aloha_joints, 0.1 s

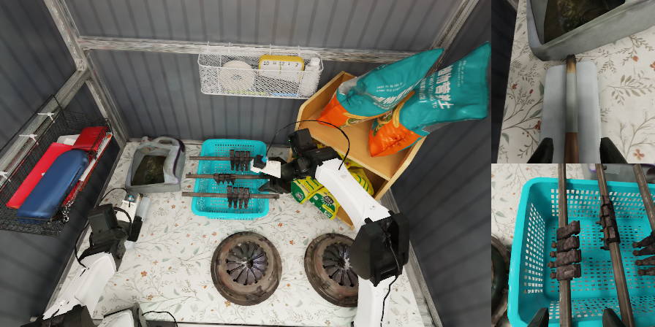R joints 22 119 110 -54 -38 -61, 416 -23 194, 8 71 -70, 99 -1 11, 42. L joints 21 65 27 -1 4 30, 310 407 100, 74 20 -65, -4 -94 -33, 37. Camera -47 17 871, 62 2 -78, 6 -100 2
[0.368, 1.141, 0.466, -0.024, 0.065, 0.531, 0.41, 0.382, 2.077, 1.923, -0.945, -0.664, -1.059, 0.47]

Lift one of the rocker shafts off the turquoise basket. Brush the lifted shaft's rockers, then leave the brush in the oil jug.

[0.368, 1.141, 0.466, -0.024, 0.065, 0.531, 0.41, 0.392, 2.105, 1.965, -1.010, -0.702, -1.085, 0.46]
